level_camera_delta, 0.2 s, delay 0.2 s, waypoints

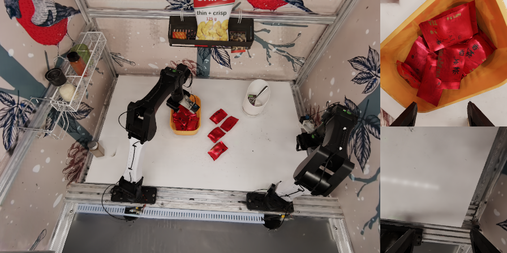R 505 815 371, 0 100 -1, 99 0 12, 61. L -51 845 615, 8 99 10, -57 12 -81, 58. Camera 974, 0 86 51, 100 0 0

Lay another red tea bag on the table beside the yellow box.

R500501501500501500499 L500525497500500500501
